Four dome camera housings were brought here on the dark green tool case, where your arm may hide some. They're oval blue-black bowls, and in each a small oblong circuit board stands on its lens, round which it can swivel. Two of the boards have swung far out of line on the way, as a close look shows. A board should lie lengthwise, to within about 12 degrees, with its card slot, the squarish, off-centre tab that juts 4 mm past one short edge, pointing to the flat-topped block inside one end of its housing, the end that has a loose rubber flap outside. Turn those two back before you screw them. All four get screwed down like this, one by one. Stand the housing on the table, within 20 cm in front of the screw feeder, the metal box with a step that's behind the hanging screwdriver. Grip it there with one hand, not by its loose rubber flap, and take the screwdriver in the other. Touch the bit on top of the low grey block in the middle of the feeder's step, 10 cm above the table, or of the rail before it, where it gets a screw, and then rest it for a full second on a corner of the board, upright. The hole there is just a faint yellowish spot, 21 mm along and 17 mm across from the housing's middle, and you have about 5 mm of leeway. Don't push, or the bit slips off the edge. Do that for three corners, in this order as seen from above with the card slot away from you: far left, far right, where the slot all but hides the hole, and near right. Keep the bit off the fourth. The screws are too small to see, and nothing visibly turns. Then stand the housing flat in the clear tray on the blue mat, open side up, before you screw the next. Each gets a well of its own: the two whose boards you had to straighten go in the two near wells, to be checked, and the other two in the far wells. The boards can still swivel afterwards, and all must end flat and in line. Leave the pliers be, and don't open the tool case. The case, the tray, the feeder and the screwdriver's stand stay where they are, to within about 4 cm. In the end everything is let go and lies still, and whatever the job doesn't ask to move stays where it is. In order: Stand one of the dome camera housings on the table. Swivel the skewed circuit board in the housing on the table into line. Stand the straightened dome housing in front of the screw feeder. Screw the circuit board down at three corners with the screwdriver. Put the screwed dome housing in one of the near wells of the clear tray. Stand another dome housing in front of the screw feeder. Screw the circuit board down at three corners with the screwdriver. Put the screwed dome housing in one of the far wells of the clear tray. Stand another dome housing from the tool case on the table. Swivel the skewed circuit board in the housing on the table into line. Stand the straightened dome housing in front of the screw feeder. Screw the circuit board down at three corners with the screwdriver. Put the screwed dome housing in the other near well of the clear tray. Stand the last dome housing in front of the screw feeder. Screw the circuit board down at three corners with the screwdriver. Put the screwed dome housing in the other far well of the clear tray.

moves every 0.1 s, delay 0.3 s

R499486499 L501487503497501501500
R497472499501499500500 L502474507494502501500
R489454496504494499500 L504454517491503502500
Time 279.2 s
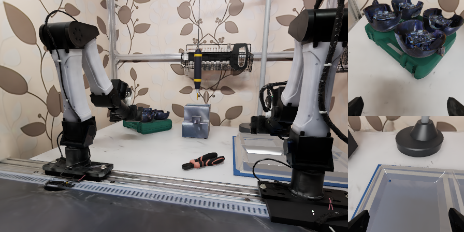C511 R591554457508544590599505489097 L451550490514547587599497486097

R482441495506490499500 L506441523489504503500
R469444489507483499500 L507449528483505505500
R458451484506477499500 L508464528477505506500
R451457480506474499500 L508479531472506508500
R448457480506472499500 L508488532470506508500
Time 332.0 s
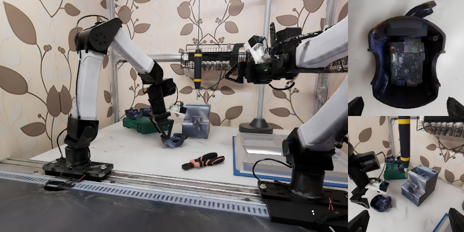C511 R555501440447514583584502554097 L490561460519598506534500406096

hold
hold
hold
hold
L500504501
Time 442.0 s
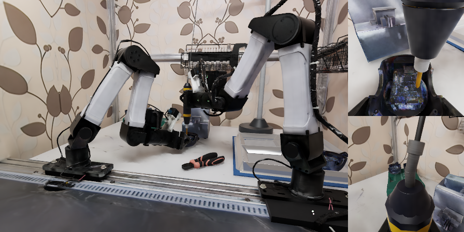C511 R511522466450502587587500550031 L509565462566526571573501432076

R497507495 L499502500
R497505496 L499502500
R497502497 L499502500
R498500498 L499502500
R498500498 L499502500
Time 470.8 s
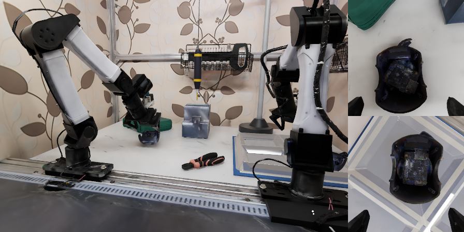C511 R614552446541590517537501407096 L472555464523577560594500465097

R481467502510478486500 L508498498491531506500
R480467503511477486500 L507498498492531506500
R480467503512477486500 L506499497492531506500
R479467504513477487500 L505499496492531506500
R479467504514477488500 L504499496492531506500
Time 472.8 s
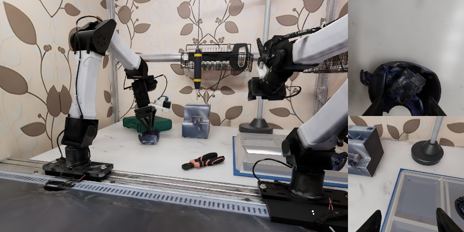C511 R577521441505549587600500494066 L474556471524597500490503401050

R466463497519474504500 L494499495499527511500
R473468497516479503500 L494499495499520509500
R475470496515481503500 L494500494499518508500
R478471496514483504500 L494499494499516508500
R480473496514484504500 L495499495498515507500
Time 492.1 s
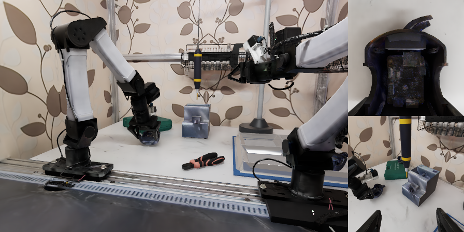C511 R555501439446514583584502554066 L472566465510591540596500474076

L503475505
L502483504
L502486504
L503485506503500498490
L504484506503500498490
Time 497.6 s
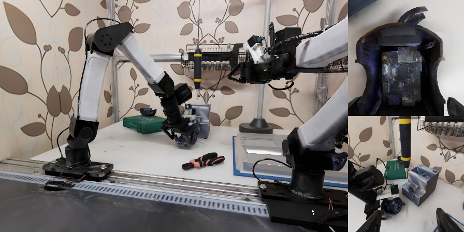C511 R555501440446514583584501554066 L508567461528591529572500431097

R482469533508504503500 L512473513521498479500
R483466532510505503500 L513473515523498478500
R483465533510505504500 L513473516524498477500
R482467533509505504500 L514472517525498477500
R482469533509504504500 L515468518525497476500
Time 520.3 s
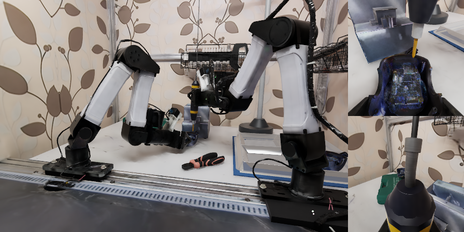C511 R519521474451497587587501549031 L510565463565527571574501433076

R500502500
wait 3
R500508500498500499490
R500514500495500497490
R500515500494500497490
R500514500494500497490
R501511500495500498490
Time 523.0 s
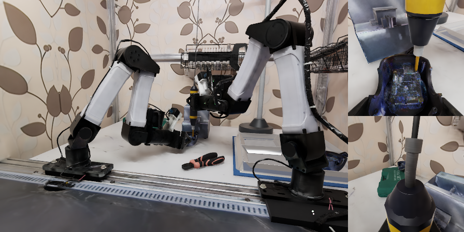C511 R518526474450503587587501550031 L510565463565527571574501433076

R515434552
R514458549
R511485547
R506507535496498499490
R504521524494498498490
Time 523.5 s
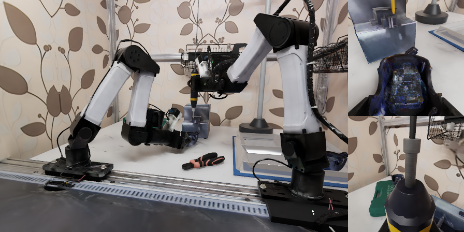C511 R520506489452499587587500548031 L510565463565527571574501433076

R504524515495498499490
R504522510496498499490
R504521508497499500490
R505527506495500499490
R504532505493500498490
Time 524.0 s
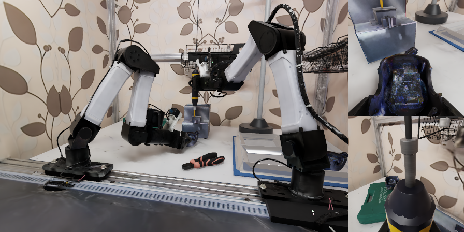C511 R522508500451502587587500549031 L510565463565527571574501433076

R505532503491500498490
R505533503490500498490
R505523503491500498490
R505513503493500498490
R503500498494500499490
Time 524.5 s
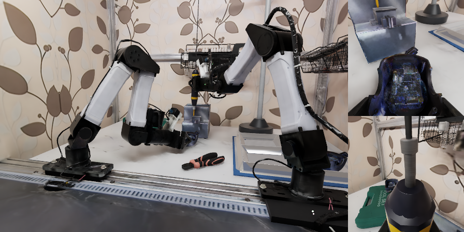C511 R522508501450498587587500550031 L510565463565527571574501433076

R502488493495500499490
R497489480495500499490
R494489467497500499490
R491489462
R489493460
R491495462503501502490
R492498461504502503490
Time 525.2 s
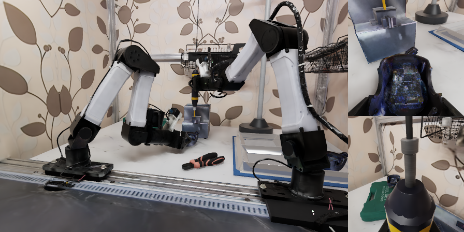C511 R522509497450503587587501550031 L510565463565527571574501433076

R495492471505502503490
R495490473506502504490
R495490472508503504490
R495493468508502505490
R495490473507502505490
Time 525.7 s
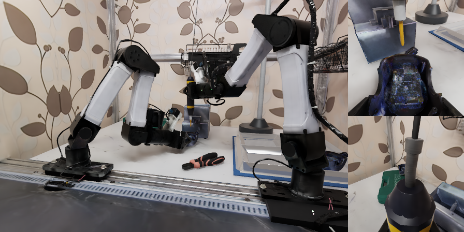C511 R515517480448508585586501552031 L510565463565527571574501433076

R497489481507502505490
R500487487507502505490
R500488488507502505490
R500490490506501504490
R499491491505501504490
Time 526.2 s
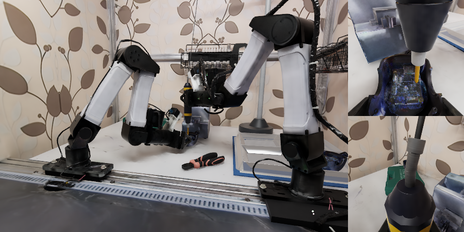C511 R512523470449506586586500551031 L510565463565527571574501433076

R499492494504501503490
R500495496504501503490
R500497497503500502490
R500501497502500502490
R499502497
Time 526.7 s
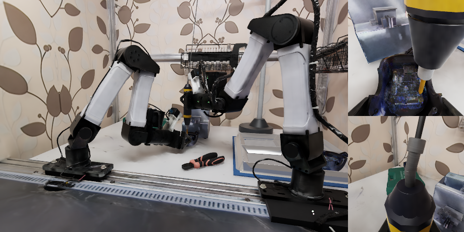C511 R511523466450503587587500550031 L510565463565527571574501433076

R498500498
R498498499
R499496499
R500495499
R500496499
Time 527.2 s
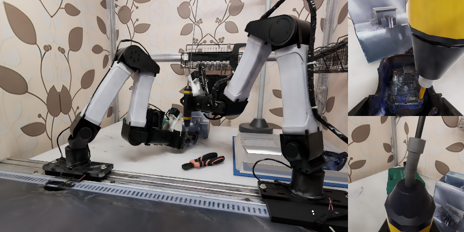C511 R511525465451502587587500549031 L510565463565527571574501433076

R499496500
R499496500
R499497500
R499498500
hold
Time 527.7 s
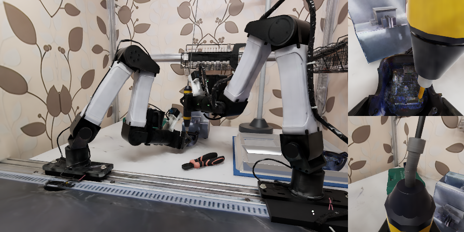C511 R511525465451501587587500549031 L510565463565527571574501433076

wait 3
R500505500498500499490
R500510500496500497490
R500512500496500497490
R500513500495500497490
R500513500495500497490
R500513500495500497490
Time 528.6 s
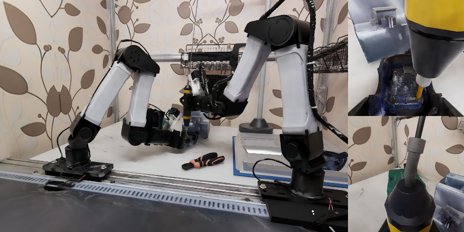C511 R511525465451500587587500549031 L510565463565527571574501433076

R500512500495500497490
R500512500495500497490
R500512500495500497490
R500514500495500496490
R500512500495500497490
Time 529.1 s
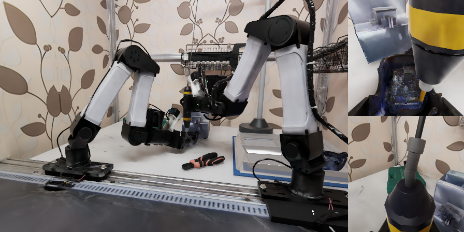C511 R511526465451502587587500550031 L510565463565527571574501433076

R500511500496500497490
R500512500495500497490
R500514500495500496490
R500512500495500497490
R500511500496500497490
R500510500496500497490
R500509500497500498490
R501494501499500499490
R501479503501500501490
R502471503503500502490
R505458508503500502490
R508448513503500502490
R510446515503500502490
R514447519 L499499500
R515453521 L500498500500500499490
R516454523499499500490 L500496501
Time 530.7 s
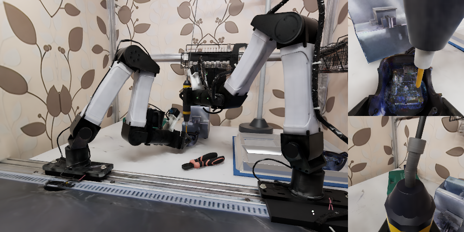C511 R511518468451501587587500549031 L510565463565527571574501433076

R512464515 L500497501
R513464515 L501493501501500497490
R515464518499498500490 L502489500502500496490
R518459524 L503486501503500494490
R520457526500498500490 L502483501503500494522
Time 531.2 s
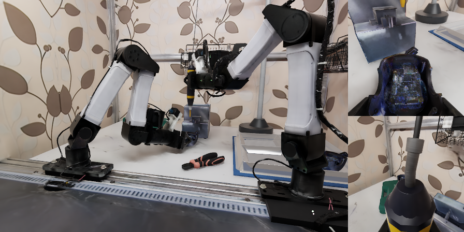C511 R516504477452501588588500548031 L510565463565527571574501433076

R517463524 L502480501504500494522
R510478516498498499490 L500468498502500496515
R505489508497498499490 L501448497502500494500
R503496503497498499490 L499432493500500495500
R503496502 L496432489497499498500
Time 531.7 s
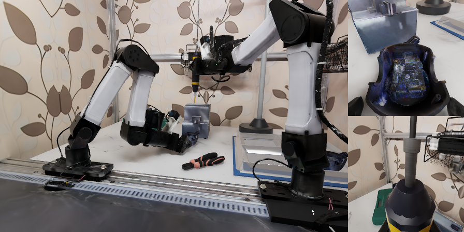C511 R521490486451500587587500549031 L508569461563534570574503432097

R504494502 L495452488495499502500
R504493502500500500540 L491471487492499506500
R505492502500500501540 L491481488490499508500
R505491502501500501526 L493476490492499506500
R505491502 L498468492495499501500
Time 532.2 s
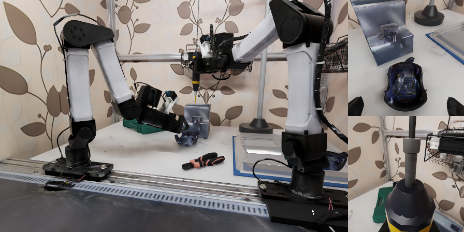C511 R521490487450503587587500550037 L504550457562539568573502432097

R503493501 L503470497498499498500
R501495500 L505472499499499496500
R500497499 L507469501500499494500
R500498499 L510462502502499492500
L513456503503499490500
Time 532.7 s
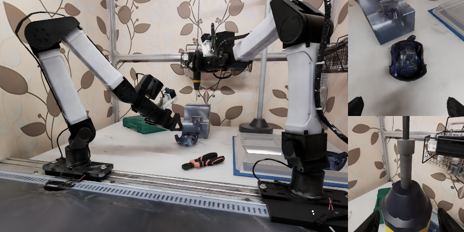C511 R522489488450503587587500550070 L498550451553559561573505432097

L514456504503499489500
L514458504503499489500
L515460505504499489500
L517461506505499487500
L519462508507500486500
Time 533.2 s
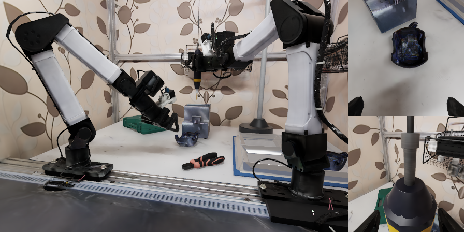C511 R522489488450503586587501550070 L494550448548567557573505432097

L520461510508499485500
L521460511508500484500
L522460511508500484500
L521462511508499485500
L518469510507499487500
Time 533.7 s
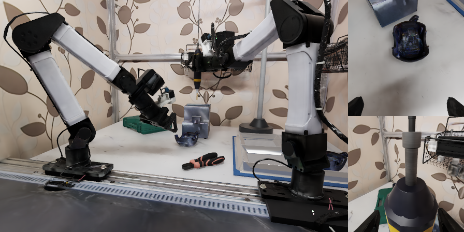C511 R522489488450503586587501550070 L493550447546570555573506432097

L513478507505500490500
L508486506504500493500
L506490504503500495500
L504494503502500497500
L502497502
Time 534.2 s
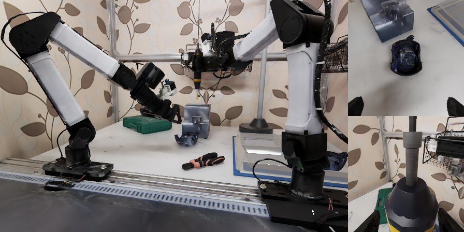C511 R522489488450503586587501550070 L497542449552562558574502432097

hold
hold
hold
hold
hold
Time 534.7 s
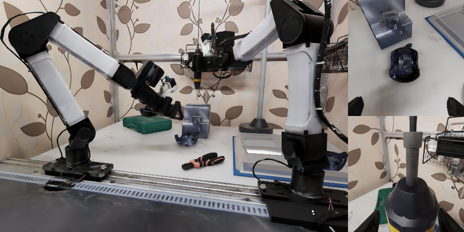C511 R522489488450503586587501550070 L499539449555559560574500432097

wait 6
L499502500
L499502500
L499502499
R507501488 L494501513500496500500
R514501476 L488500527500492500500
R514501477 L489500526500493500500
R512500480499502499500 L490497529501493498500
R509507483498502498500 L491495532502493497500
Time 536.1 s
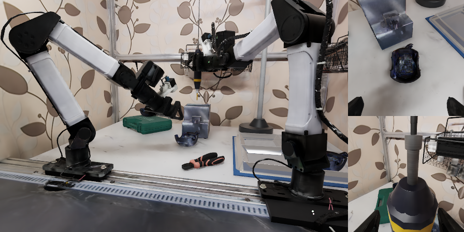C511 R523489486450503587587501550070 L498540451553559561575501434097

R509519480495504497500 L488494540502490497500
R508521485494504497500 L492493533502492497500
R503523491492506496500 L493491532503493496500
R497526495490508495500 L491492535503492496500
R493534495488510494500 L488493541503490497500
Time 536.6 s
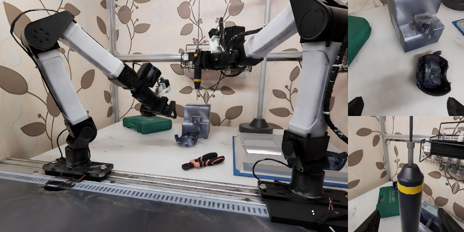C511 R529487476452502588588501548070 L491541465542560568584502446097

R496532496489509495500 L491493533502492497500
R498533497488511495500 L492492533503492497500
R499533498488513495500 L489492536503491497500
R497535497487514495500 L486494543503489497500
R498531498489511495500 L488495534503491498500
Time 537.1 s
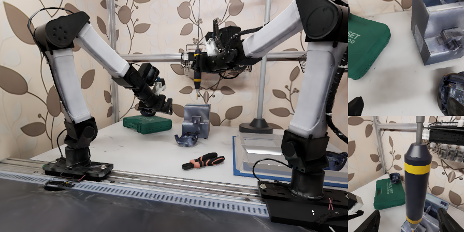C511 R527492473460510591591501541070 L486540478534559573590502457097

R499532500488512496500 L489494534503491498500
R498534501487513496500 L487493536503490498500
R494536501486514496500 L483493544503488498500
R495531502488511496500 L485495535503489498500
R497530501488512496500 L485496534503489498500
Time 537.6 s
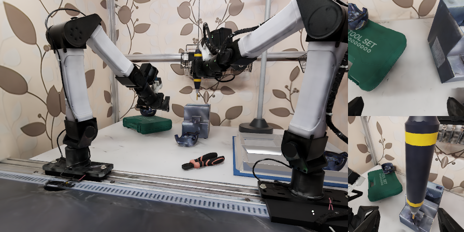C511 R526499471472521594596501529070 L481539492526558577595502467097

R497531500488513497500 L484497536503488498500
R494532499487514497500 L481496543503486498500
R495530500488512497500 L483496535503488498500
R497532499488512497500 L483497534503488498500
R498532498487513497500 L482498535502488498500
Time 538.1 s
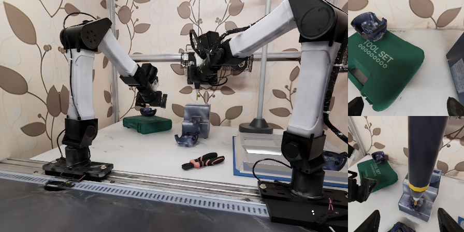C511 R523507470484533593599501516070 L476538507515556581598502480097

R495534497486514497500 L480499542502486498500
R496531497488512497500 L481501533501488499500
R497533496488512497500 L481503531500488499500
R499534495487513497500 L480505531499487500500
R496535495486514497500 L478505538499485500500
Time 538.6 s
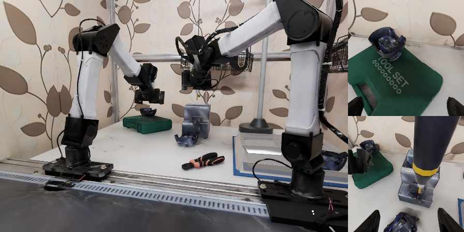C511 R521514469496545589600502503070 L471535522505553585600501494097

R497531494488511496500 L479507529499487500500
R497538492486514497527 L478509528498487500500
R497543490483517497527 L478510529498487500500
R497537492486514497514 L482509524498489500500
R498542488484516497500 L485511511497492500500
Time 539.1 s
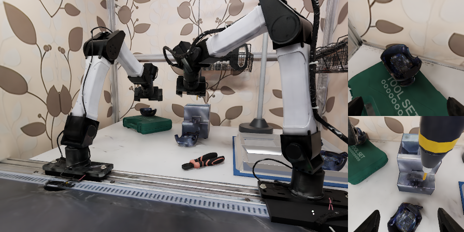C511 R518522468506555583599503490076 L465533537493550586600501507097

R500546485482518498500 L490512500496495501500
R496548487481520499500 L494511498497497501500
R496554484479521500500 L495509499498497500500
R497557479477521501500 L495509499498497500500
R497555478477520502500 L495509499498497500500
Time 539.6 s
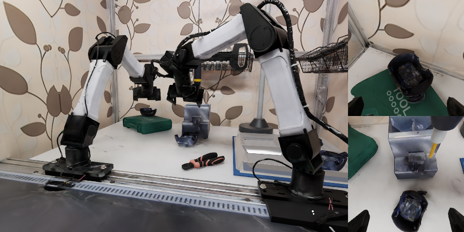C511 R514531467517568571596505472096 L461534544486551585599501515097

R500543478482515500500 L496508500
R501539478483513499500 L497507500
R502535480484512499500 L498503500
R499534483486510499500 L498500500
R501535483486509498500 L499498501
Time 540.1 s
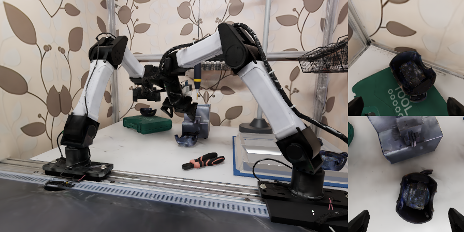C511 R510545465525581553586506450096 L461536543485552584598501517097

R504531484488506497500 L499498501
R504527486489505496500 L500498501
R505525487490505496500 L500498500
R504526488490505496500
R505528488489505496500
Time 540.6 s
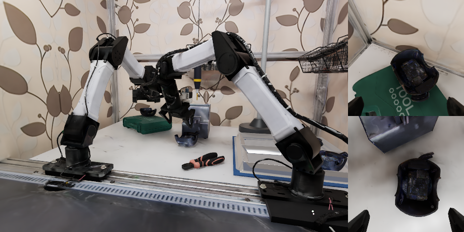C511 R508551463524587543580507440096 L460536543484553584598502518097

R505528488489505496500
R506525488490504495500
R508521489491503494500
R509519489492502494500
R510518490493501493500
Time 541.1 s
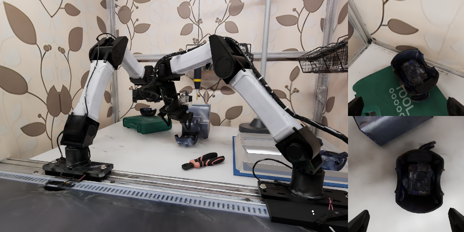C511 R506554462523590538577507436096 L460536543484552584598502518097

R509518490493500493500
R510518491493500493500
R509516492493500494500
R507512494495500495500
R503504496498500498500
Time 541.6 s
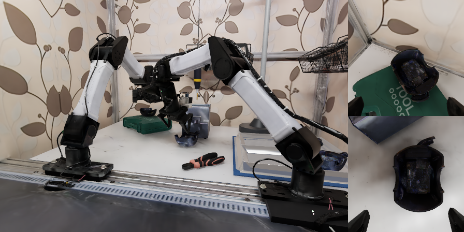C511 R506555461524591535575505435096 L460536543484552584598502518097

R501498499
R500496501
R500496501
R499496501
R500496501
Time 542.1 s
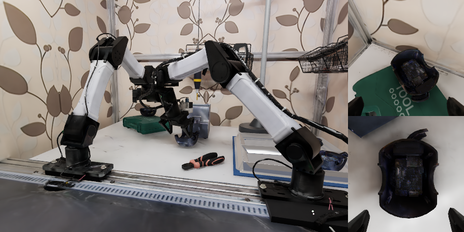C511 R508560459529591530576498435096 L460536543484552584598501518097

R500497501
R500497501
R499497500
R499497500
R500497501
R500497501
R500496501
R499496500
R500496500
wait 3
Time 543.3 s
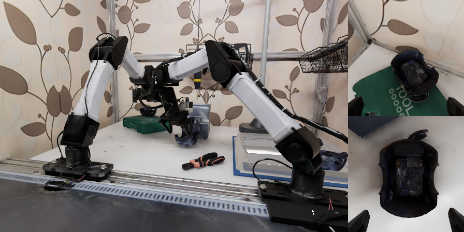C511 R508559459528591530576499435096 L460536543484552584598501518097

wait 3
R501503502500501499500
R502505503500502499500
R502508504
R502510504499503499500
R503515506
R504519507
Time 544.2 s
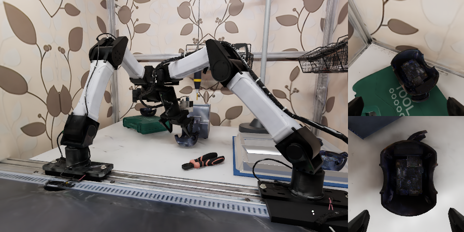C511 R508559459528591531575499434096 L460536543484552584598501518097

R505525507
R505530506
R505532504498500497500
R504529503498499497500
R502525503498499498500
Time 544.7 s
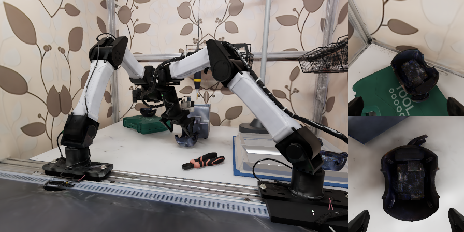C511 R508559461527591531573502432096 L460536543484552584598501518097

R502522502498499497500
R503519502497499497500
R503518501497499497500
R504518501497499496466
R503518500497499496466
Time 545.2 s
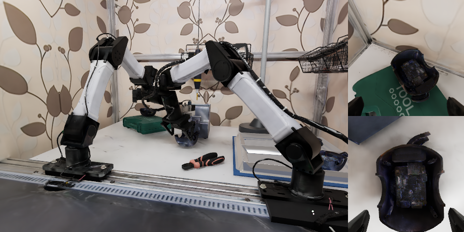C511 R509563462527591532573503432096 L460536543484552584598501518097

R503516500497499497481
R503515499497499497487
R503515498497499498487
R502515498497499498487
R503515498497500498490
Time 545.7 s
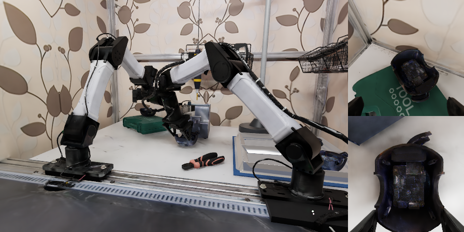C511 R509564463527591532573502432076 L460536543484552584598501518097

R503515498497500498490
R503515498497500498490
R503515498497500498490
R503508498497500498490
R502502498497500498490
R502492498497500498490
R503483498497500498490
R503476498
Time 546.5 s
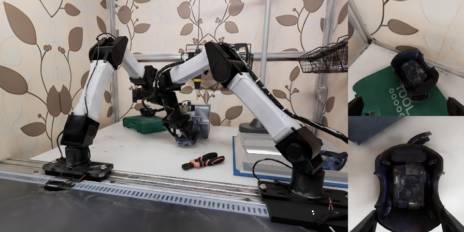C511 R509564463527591532574502432076 L460536543484552584598501518097

R503470497
R501473497
R501480496
R501486496
R500487497
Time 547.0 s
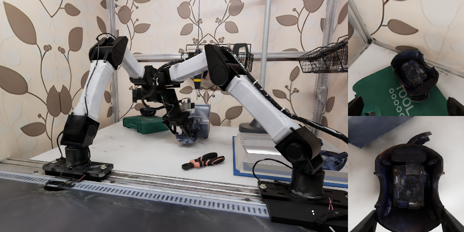C511 R510560463530591530573498432076 L460536543484552584598501518097

R499487498
R498487498
R498488499
R498490500
R498491500
